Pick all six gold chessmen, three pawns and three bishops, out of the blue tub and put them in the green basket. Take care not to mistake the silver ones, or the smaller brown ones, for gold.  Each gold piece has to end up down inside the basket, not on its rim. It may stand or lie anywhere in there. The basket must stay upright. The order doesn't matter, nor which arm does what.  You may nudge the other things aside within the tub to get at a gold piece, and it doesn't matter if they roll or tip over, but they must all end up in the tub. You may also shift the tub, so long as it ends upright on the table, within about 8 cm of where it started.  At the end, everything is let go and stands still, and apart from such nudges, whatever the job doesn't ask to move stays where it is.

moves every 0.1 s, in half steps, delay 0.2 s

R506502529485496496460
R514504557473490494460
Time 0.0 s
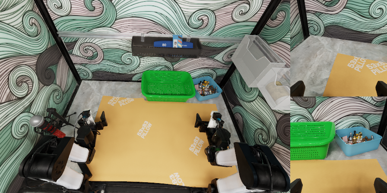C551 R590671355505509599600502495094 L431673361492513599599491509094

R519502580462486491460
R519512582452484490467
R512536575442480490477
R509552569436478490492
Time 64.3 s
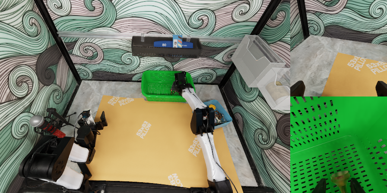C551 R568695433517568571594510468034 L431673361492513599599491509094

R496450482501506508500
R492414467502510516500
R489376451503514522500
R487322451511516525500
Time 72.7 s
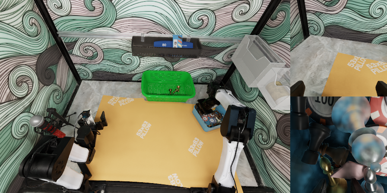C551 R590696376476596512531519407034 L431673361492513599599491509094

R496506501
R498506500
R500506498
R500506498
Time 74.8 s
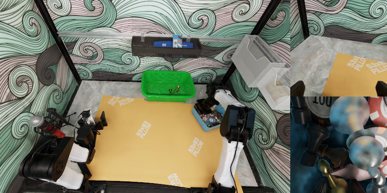C551 R589696376476596512531519407034 L431673361492513599599491509094

R502502500500500500473
R502502500500500500473
R502502500500500500473
R502480500
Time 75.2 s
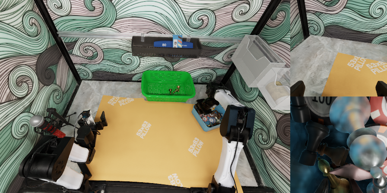C551 R588696376475596512531519407028 L431673361492513599599491509094

R502458500
R504432499
R506406501
R516380498
R523366491
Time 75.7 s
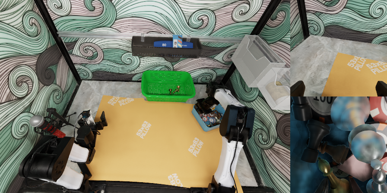C551 R588694376475596511532518407028 L431673361492513599599491509094

R522396483
R515430478
R515458476
R516462484
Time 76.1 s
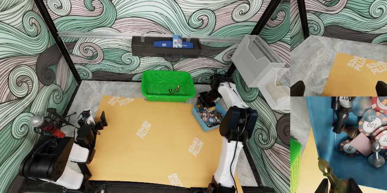C551 R589681378475596513533520408028 L431673361492513599599491509094

R517462490
R518462496
R514462498506502499490
R508464501508500499490
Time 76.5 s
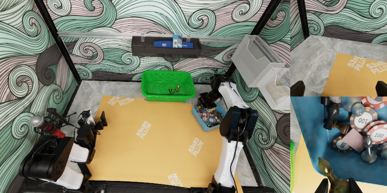C551 R589681376475596509532517407028 L431673361492513599599491509094

R500472502506500499490
R498478500
R498484502
R498490502
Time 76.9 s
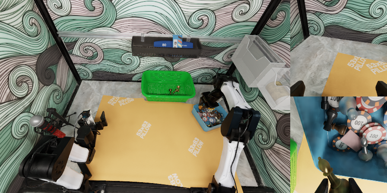C551 R591678375475596510532518407028 L431673361492513599599491509094

R498496502
hold
hold
hold
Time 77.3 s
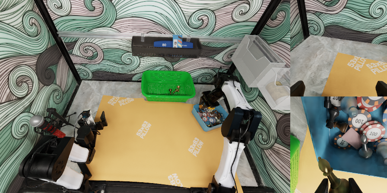C551 R591676375475596511532519407028 L431673361492513599599491509094

R489478522511494490490
R478456543522488481490
R470436563533482471490
R463428568536478467490
R465434567536478465490
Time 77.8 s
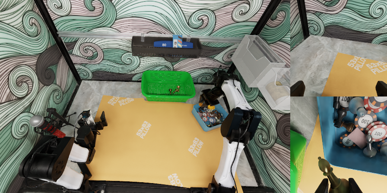C551 R589672378478596516535523409028 L431673361492513599599491509094

R475438570535480463490
R480460575535480461490
R478480580533480459490
R475516584529478458490
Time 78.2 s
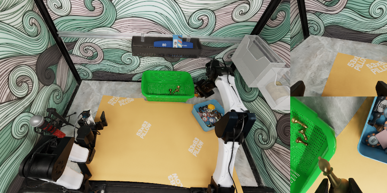C551 R581659387488594533549534420028 L431673361492513599599491509094

R472534593526478456490
R471552603528476456490
R472564607526476454490
R470564607528478454490
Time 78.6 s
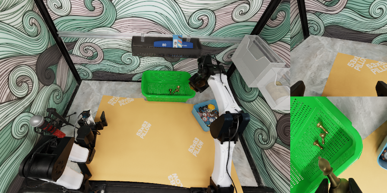C551 R574656396499588547565536433028 L431673361492513599599491509094

R470564607530478454490
R468562607530478454490
R466562605532476453490
R470566605530478456490
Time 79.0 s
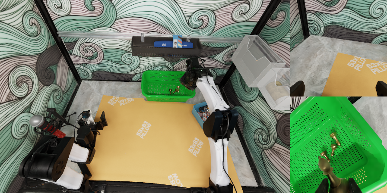C551 R568661408507581558579531447028 L431673361492513599599491509094

R469568603531480458490
R479560586526486466490
R486570575523490473490
R493572568519494479490
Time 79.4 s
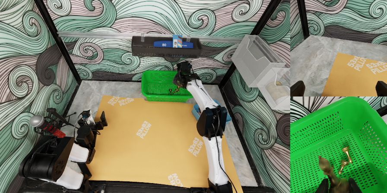C551 R562669420513572569590520462028 L431673361492513599599491509094

R496580563518496481490
R496582549512498486490
R497580539509500489490
R498566533509500493490
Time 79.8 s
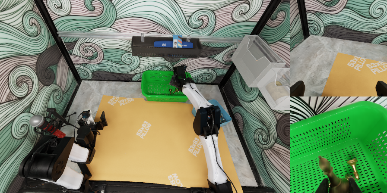C551 R561677428515566574593515468027 L431673361492513599599491509094

R500564530507502495490
R501568526505502495490
R503572522503502496490
R505562520503504496490
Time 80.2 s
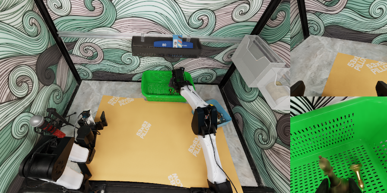C551 R560683431515564576594514469027 L431673361492513599599491509094

R505554520505504495490
R507554519505504495490
R507554519503504496490
R506556517503504496490
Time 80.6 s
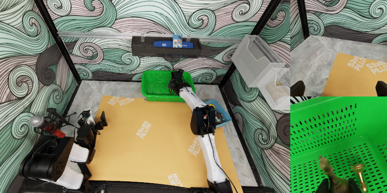C551 R560687432515564576594514470027 L431673361492513599599491509094

R506550515503504496490
R508544513503504496490
R508538513504504497490
R508538511503504496490
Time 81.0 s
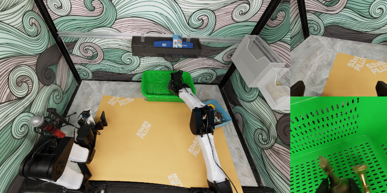C551 R560690432515564576594514470027 L431673361492513599599491509094

R506538511
R506540511
R507538507
R505524505
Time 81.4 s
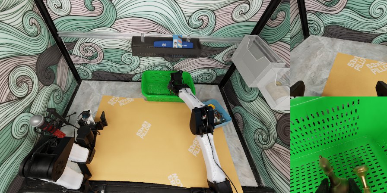C551 R560691433515563576594514470027 L431673361492513599599491509094

R503504504
R502504500
R502504498
R500504498
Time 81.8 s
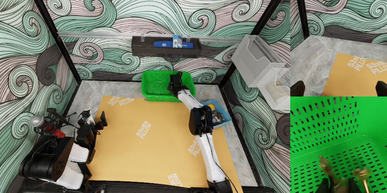C551 R561694434517562577594513469027 L431673361492513599599491509094

R500506498
R500504498
R500504498
R500504498
R500504498
R500504498
R500504498
R500504498
R500504498
R500504498
R499504496
R499502496
R499504496
R502504498498500500514
R500504498498500500512
R499504496498500500510
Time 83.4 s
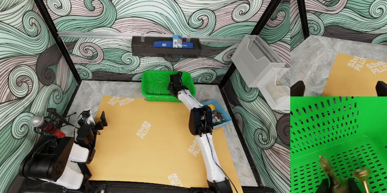C551 R561694434518561577594513469027 L431673361492513599599491509094

R499504496
R501504496
R499504496
R498460486501508508500
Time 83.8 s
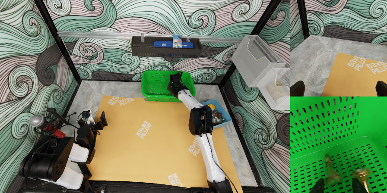C551 R561694434518561577594513469038 L431673361492513599599491509094

R495416474502514514500
R496376458502522518500
R496336452507528521500
R494342471515522518486
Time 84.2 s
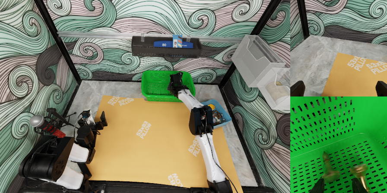C551 R561694432519564574593514465038 L431673361492513599599491509094

R507356463512522517486
R524380450506522515493
R536398437500526516500
R545412429496526515500
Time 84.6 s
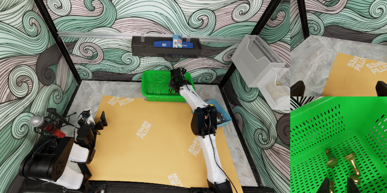C551 R561681425521568570588519456025 L431673361492513599599491509094

R551422427496526515500
R560434423494526513500
R548440449499520510500
R544440452500518512500
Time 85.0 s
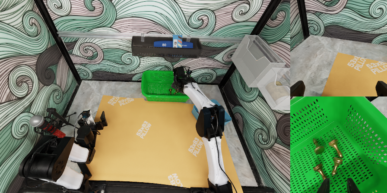C551 R565676413524575561582518445025 L431673361492513599599491509094

R541442446498518512500
R545446429494518515500
R536440449500514512500
R538440449500516512500
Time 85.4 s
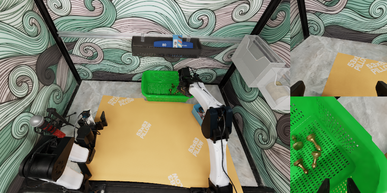C551 R573676404527582551576515436025 L431673361492513599599491509094

R537446443496516513500
R543456428492518513500
R535454445498514512500
R537450445498516512500
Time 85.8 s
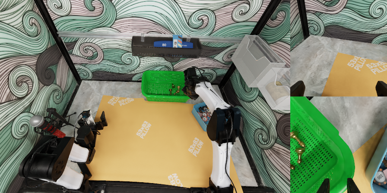C551 R579674395528586542570512429025 L431673361492513599599491509094

R536450441496516513500
R543454428492518513500
R533456443495514511500
R532456441495514511500
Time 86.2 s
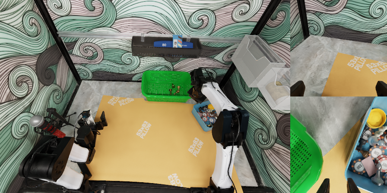C551 R585673385527591533564509423025 L431673361492513599599491509094

R534460437493516511500
R540462424489518512500
R533460443495514509500
R532462439495516511500
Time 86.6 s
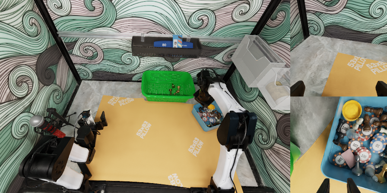C551 R591672376525594522557504418025 L431673361492513599599491509094

R531468433493516511500
R538470422489518512500
R532468441493514509500
R519490449495514509500
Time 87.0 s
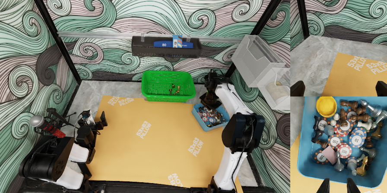C551 R598672366522597512550500414025 L431673361492513599599491509094

R508516451493514509500
R505530447493516511500
R504514469501514508500
R505506489509514505500
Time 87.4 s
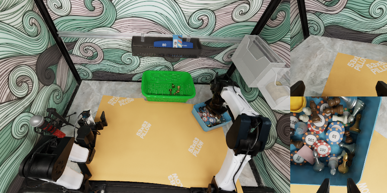C551 R602676356518598500544492411025 L431673361492513599599491509094

R500500502512512502500
R496504503512510502500
R497502504510508503500
R497498506512508502500
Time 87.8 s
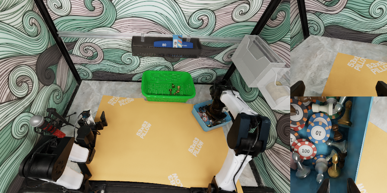C551 R602683352515599494540488409025 L431673361492513599599491509094

R499496508512508500500
R499496506510506501500
R499494508510506501500
R499496508510506501500
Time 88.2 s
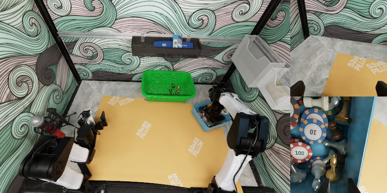C551 R601686350514599493537488408025 L431673361492513599599491509094

R499498506508506501500
R499494506508506501500
R499490508508504501500
R499488508508504501500
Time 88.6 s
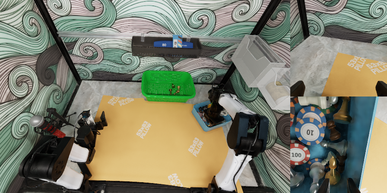C551 R601688350514599493536488408025 L431673361492513599599491509094

R499488508508502501500
R501488508508502501500
R501488508508502501500
R501486506508502499500
